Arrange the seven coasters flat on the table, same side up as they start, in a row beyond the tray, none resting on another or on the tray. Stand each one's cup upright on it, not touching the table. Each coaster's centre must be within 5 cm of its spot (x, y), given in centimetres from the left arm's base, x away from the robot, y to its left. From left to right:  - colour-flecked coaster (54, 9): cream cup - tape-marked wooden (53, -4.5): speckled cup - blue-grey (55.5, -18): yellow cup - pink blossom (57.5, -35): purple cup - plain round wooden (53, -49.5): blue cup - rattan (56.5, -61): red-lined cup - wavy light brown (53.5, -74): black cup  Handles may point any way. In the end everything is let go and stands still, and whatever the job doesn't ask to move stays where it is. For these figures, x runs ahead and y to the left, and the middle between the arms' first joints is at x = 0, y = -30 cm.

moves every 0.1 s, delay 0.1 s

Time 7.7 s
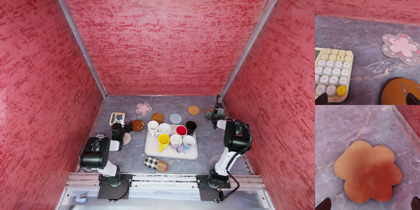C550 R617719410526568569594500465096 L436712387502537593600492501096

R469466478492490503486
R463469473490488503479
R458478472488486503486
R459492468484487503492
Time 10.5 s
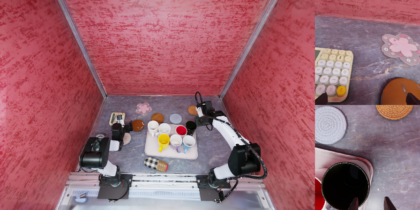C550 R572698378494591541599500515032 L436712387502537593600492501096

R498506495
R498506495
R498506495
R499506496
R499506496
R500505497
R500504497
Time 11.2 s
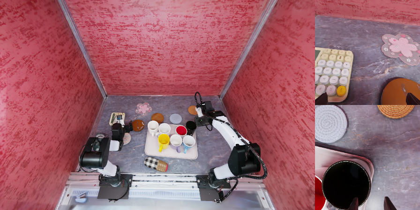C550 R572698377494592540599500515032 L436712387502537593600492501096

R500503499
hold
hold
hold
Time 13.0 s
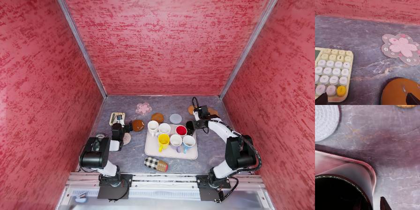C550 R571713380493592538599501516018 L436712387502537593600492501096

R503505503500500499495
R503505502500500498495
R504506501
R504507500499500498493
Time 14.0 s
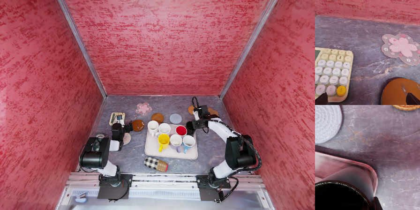C550 R571712380493593537599502516007 L436712387502537593600492501096

R501461504
R501469506504500500494
R501475505505500500494
R501478507505500500494
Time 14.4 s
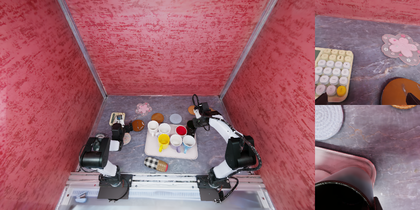C550 R571707379494594533599501515007 L436712387502537593600492501096

R500478509506500501494
R500477510507500501494
R499477512508500501494
R499479511508500501494
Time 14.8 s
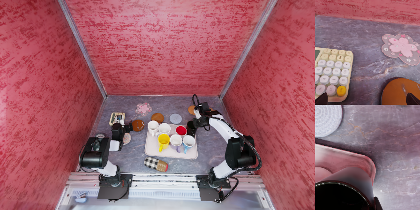C550 R572707378494594532599501515007 L436712387502537593600492501096

R499484507506500501494
R500489504504500501494
R499493504503499500494
R499497503
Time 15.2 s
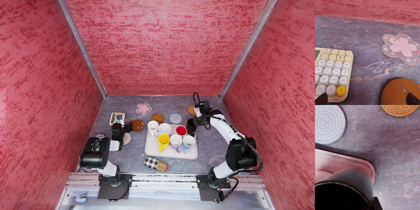C550 R571702380494593537599501515007 L436712387502537593600492501096

hold
hold
hold
R506500505501502500494
R513500509500505500494
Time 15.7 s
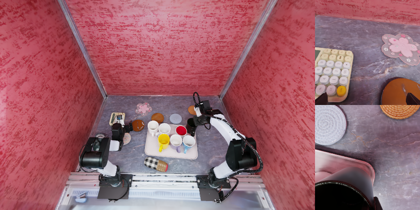C550 R571702380493592538599500516007 L436712387502537593600492501096

R524500516500509500494
R533502523500512500494
R533508522498512500494
R534512522496512500494
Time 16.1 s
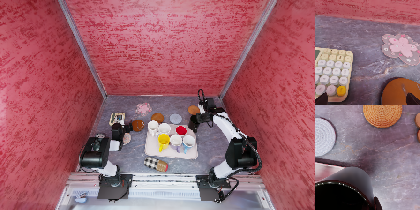C550 R579699386497591542600500507007 L436712387502537593600492501096

R533512522496512501494
R533510522497512501494
R534511521496514501494
R534512521496514501494
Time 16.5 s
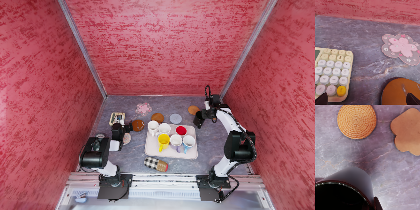C550 R591699394502591542600500495007 L436712387502537593600492501096

R533513520496514502494
R535514519495515502494
R536514518495515502494
R535514518495515502494
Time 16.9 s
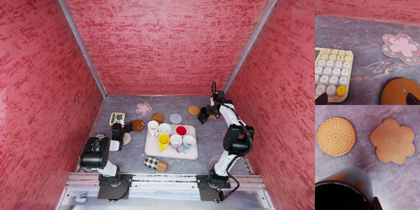C550 R603699403507590542598500482007 L436712387502537593600492501096

R535515518495515502494
R536516517494516502494
R534517517494515502494
R535518516494516502494
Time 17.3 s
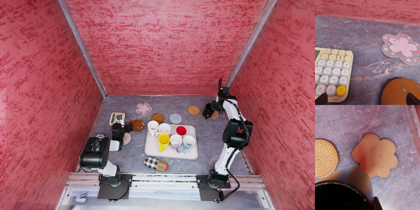C550 R615699411513590541595501469007 L436712387502537593600492501096

R536519515494516502494
R533519513494515502494
R528525509494513502494
R522531505493511502494
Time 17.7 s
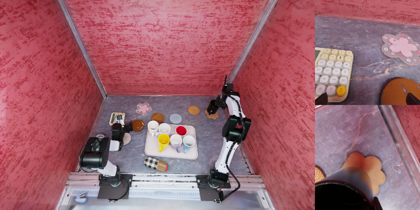C550 R627699419518590540590501457007 L436712387502537593600492501096

R511537499493508502494
R505539497494506502494
R502537495495504502494
R501536496496503502494
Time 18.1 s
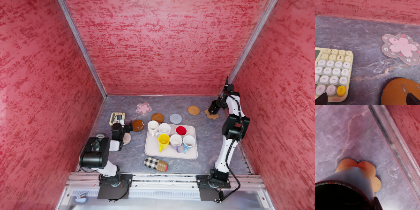C550 R631705421520591537587501451007 L436712387502537593600492501096

R501529497497503501494
R501522499498503501494
R502517499498503501494
R501515498498503501494
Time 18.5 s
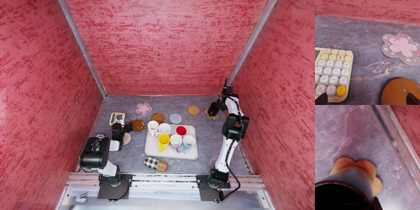C550 R631709420519591536587501451007 L436712387502537593600492501096

R501515497497503501524
R501514496497503501524
R500515496496502501517
R499516492494501501500
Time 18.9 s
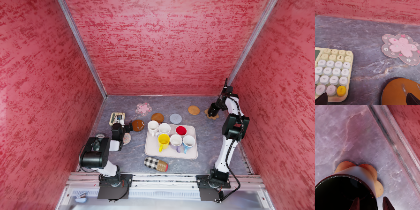C550 R631708422520590538586502450029 L436712387502537593600492501096

R499510491494501501500
R499503491493501501500
R497488486494500501500
R494474483494500501500
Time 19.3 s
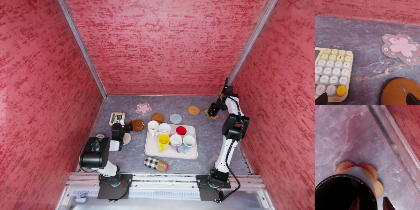C550 R631706422520590538586502449029 L436712387502537593600492501096

R492478478493500501500
R492478477494500501500
R494486479494501501500
R496490484495501501500
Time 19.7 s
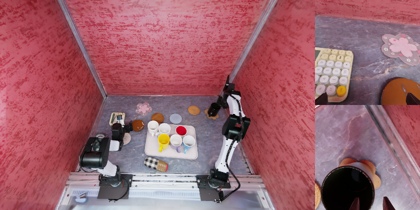C550 R630700419520591536586502449029 L436712387502537593600492501096

R497493488496500500500
R498495489497500500500
R498496490497500500500
R498496490497500500500
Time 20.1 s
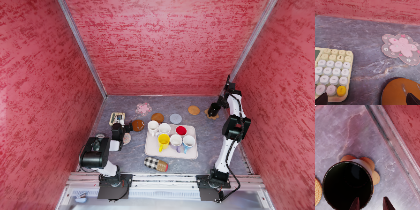C550 R630699418519591535586502449029 L436712387502537593600492501096

R498497491
R499497494
R499499497
R500501498
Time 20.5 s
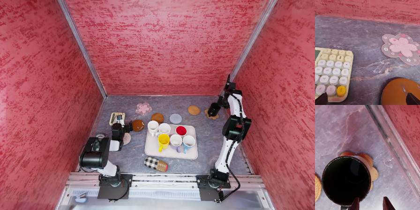C550 R630698416520592534586501448029 L436712387502537593600492501096

R500503500
R500502500
R500502500
R500502501
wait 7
R496501500500497500500
R492501500501494500500
R482500499502487499506
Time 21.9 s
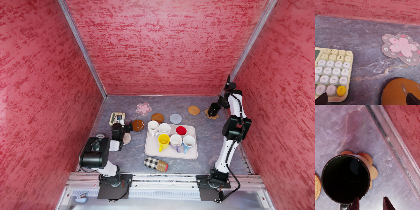C550 R630698416519592533586500449029 L436712387502537593600492501096

R473494500504480499506
R465486503508475499509
R461482507510472499506
R461484507510470499507
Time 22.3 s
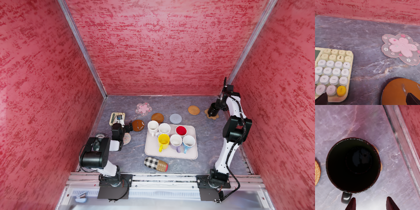C550 R623700413515593535593499463039 L436712387502537593600492501096

R461487508510470500505
R460491507509469501508
R459492505509469501505
R458492505509469502507
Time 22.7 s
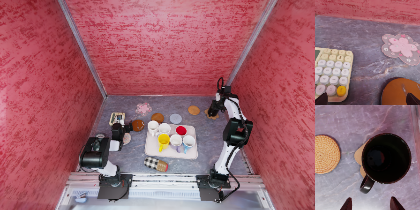C550 R612698412506590543599499488047 L436712387502537593600492501096

R457492504510469502505
R457493504510468503508
R457495503510468503506
R457497503509468504508
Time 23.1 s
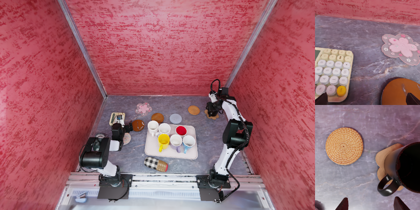C550 R601698412492588547599500516056 L436712387502537593600492501096

R456499502509468504505
R455501501509468505507
R454503499509468506505
R454505499508468506508
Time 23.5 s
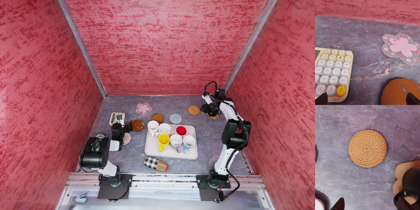C550 R590700411477585547591501542065 L436712387502537593600492501096

R454507498508468507505
R454512498507468507508
R454520496505468508505
R455528496503468508508
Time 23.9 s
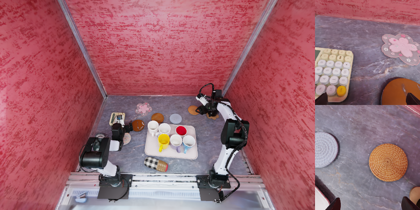C550 R579700410462581545575499566074 L436712387502537593600492501096

R455531494502468508505
R455530494502468509508
R454526494502469509505
R455522494502469510507
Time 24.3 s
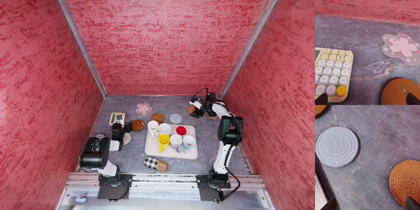C550 R568710409448579533554500584084 L436712387502537593600492501096

R458519493502471510505
R466516491500477509500
R471514490499480509505
R474512490498483509505
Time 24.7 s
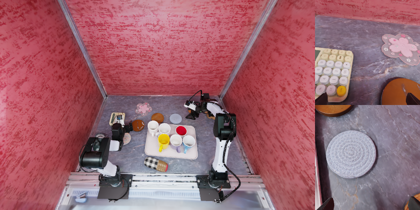C550 R559716408439576521532499595090 L436712387502537593600492501096

R476511491498485509500
R478511490497487508500
R480510490496488507500
R482508491496490507500
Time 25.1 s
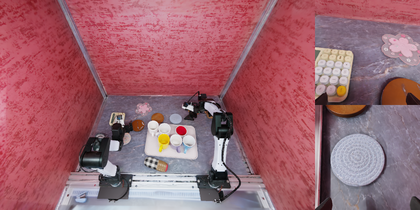C550 R555718408435575515520498598093 L436712387502537593600492501096

R483508491496491507500
R483508490495492507500
R483509490495492507500
R484508491495493507500
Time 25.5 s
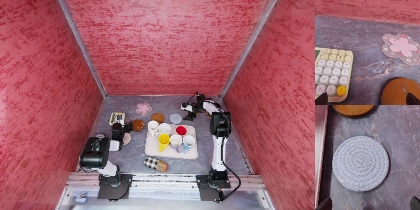C550 R552720407434574511514497599093 L436712387502537593600492501096

R487507491495494507500
R489505492495496507500
R490504492495497507500
R490504492495498506500
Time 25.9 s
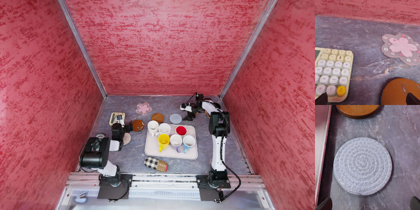C550 R551721407433574509510497599093 L436712387502537593600492501096

R490504492494498506500
R492504493495498505500
R494503495496498504500
R497500497498499502500
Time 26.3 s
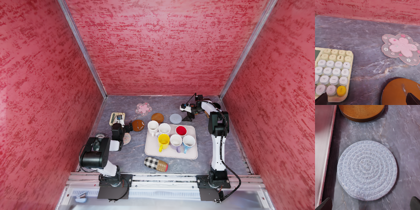C550 R550722405430571505509501600093 L436712387502537593600492501096

R498497499
R499498500
hold
R501498501
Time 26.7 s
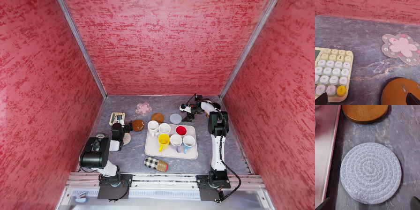C550 R549722405429570503508503600093 L436712387502537593600492501096

R501499501
R501499501
R501498501
hold
R501499501
R501499501
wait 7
R501505502
R500511502
R500521503
R500531502
R501535497
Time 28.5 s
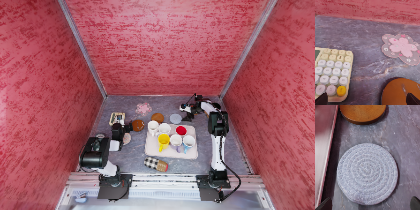C550 R549722406429570506508500600093 L436712387502537593600492501096

R501538493497500500500
R501531493496500500500
R501523495
R501517496
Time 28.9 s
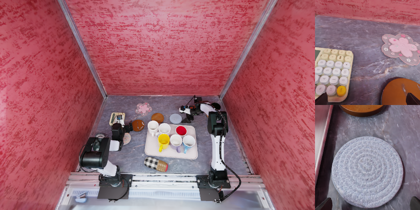C550 R549727406429570506508499600093 L436712387502537593600492501096

R501516495497500500500
R495515500498502499500
R489513505500504498500
R483510510501510498500
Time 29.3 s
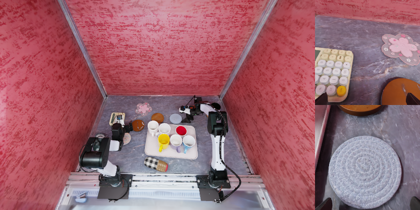C550 R548728407429570507508498600093 L436712387502537593600492501096

R478507513501515499500
R479501516501520499500
R482498520503524498500
R483499522502526498500
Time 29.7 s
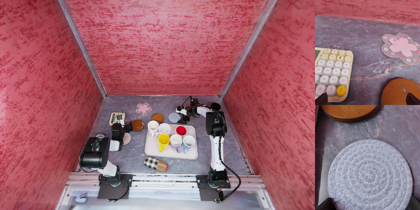C550 R541731408429570514520501598093 L436712387502537593600492501096

R485500523502528498500
R487502527502529498500
R488505528501529498500
R489505531501529498500
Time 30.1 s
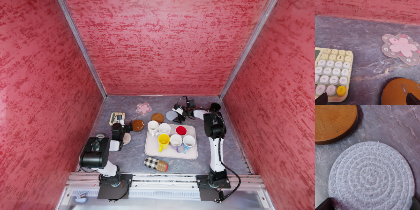C550 R534731412435570529541501591093 L436712387502537593600492501096

R491506532500530498500
R493508532499530499500
R494511533499529499500
R494511537499528499500
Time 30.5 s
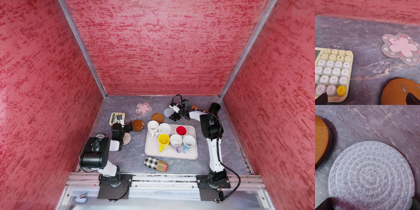C550 R529731420445571543562501579093 L436712387502537593600492501096

R494512538498527498500
R496510533499522499500
R499508528499518500500
R503507516499512500500
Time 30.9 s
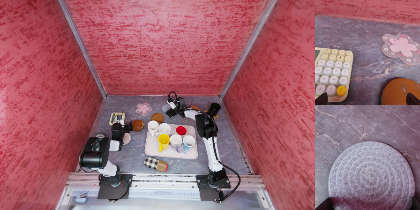C550 R525731431454571553576501565093 L436712387502537593600492501096

R503504510500507500500
R505500502500504500500
R506495499
R509482496
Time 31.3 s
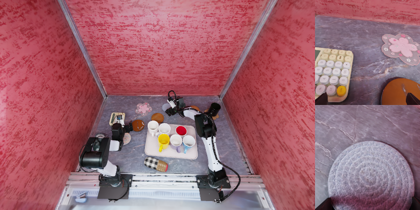C550 R525731433456571555579502561093 L436712387502537593600492501096

R511468493500503499500
R510463494501503499500
R508459499503503500500
R506468503504503501500
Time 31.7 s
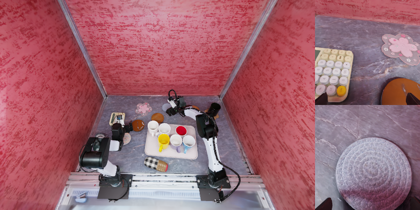C550 R526726430457573553580503561093 L436712387502537593600492501096

R506479504503503500500
R505485505503502500500
R505485506504502500500
R504483507505502501500
